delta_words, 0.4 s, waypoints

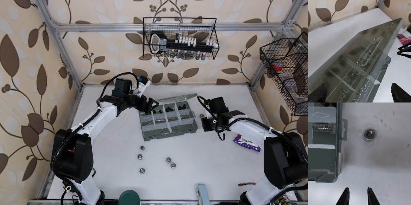R 261 803 509, -8 88 47, 98 -2 19, 25. L -31 674 561, 68 57 46, 69 -28 -67, 90. Camera 889, -1 77 63, 100 1 0

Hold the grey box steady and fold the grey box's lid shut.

R right 58 up 12 near 18 tipaway 1 tipleft 1 open 1 L right 20 down 60 near 70 tipnear 8 ccw 3 tipleft 11 open 1
